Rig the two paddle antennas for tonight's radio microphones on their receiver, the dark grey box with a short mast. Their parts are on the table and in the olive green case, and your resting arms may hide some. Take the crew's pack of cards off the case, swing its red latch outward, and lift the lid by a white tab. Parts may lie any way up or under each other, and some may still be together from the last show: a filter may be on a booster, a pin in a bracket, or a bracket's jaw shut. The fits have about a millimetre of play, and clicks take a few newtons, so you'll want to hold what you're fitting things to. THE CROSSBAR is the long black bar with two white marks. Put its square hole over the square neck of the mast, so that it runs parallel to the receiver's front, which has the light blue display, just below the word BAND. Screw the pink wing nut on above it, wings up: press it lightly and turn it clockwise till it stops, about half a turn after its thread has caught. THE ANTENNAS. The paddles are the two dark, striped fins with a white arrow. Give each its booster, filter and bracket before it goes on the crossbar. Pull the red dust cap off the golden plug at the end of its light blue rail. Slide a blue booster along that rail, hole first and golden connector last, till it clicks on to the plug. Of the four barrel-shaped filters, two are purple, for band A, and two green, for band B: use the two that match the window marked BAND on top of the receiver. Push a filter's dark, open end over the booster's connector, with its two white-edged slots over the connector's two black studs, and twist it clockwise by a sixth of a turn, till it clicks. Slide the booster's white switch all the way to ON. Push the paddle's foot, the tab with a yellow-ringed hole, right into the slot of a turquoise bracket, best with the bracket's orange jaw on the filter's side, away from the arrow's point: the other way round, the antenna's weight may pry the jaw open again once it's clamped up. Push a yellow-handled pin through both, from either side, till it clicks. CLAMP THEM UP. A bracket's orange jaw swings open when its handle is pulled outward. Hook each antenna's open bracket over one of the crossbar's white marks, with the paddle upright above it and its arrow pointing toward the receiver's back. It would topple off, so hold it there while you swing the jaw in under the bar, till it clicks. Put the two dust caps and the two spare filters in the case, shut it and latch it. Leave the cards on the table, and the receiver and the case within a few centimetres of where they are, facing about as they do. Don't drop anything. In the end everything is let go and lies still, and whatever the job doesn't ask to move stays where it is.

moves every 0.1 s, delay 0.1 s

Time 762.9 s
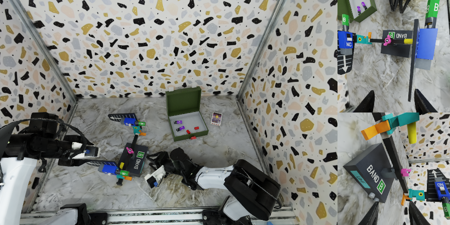C551 R478691338415536539480410538043 L426652328541584537494543410053

R520484540487524509500 L496503511503498502500
R521483540487524510500 L497505507
R522483540487524511500 L497506505
R522483540488524511500 L497506505
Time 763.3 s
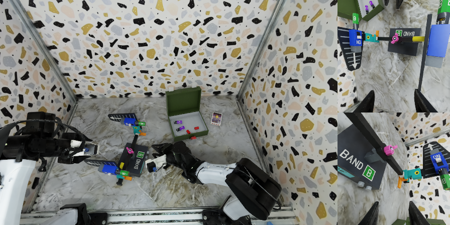C551 R483687350423535553497415552043 L425651331540582542494547412053

R521484539488523512500 L497506504
R521485540487523512500 L498504503
R521487541487523512500 L498502502
R521489542486523512500
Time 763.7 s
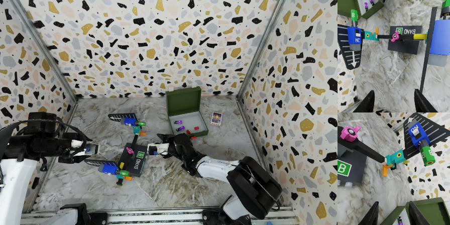C551 R488682362432533566520422559043 L425652332539582542494548412053

R520489542486523513500
R520489542486522514500
R519488543486522514500
R518488544486522514500
